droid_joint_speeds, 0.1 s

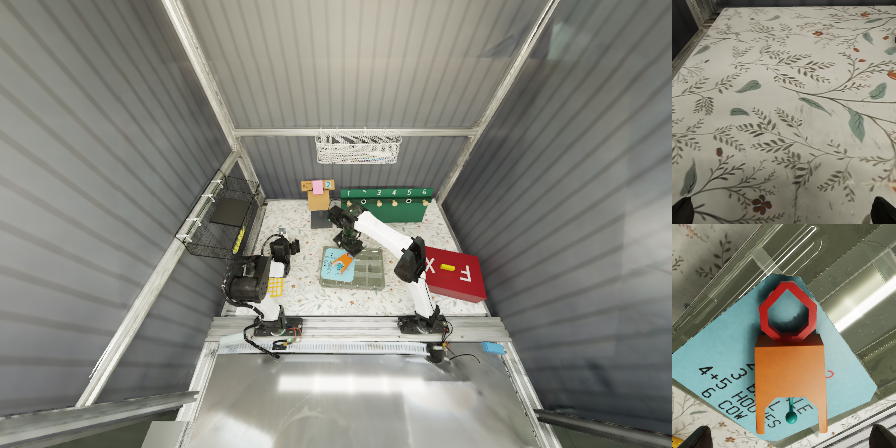R joints 47 124 125 -90 -4 93, 272 6 156, -5 6 -100, -71 -70 0, 79. L joints -3 94 25 42 -13 -1, 394 322 58, 88 18 -45, 16 -98 -9, 94. Camera -147 49 897, 61 1 -79, -1 -100 -2

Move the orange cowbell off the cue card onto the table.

[0.02, -0.06, -0.47, 0.40, -0.03, 0.01, 0.17, 0.00, 0.00, 0.00, 0.00, 0.00, 0.00, 0.00]
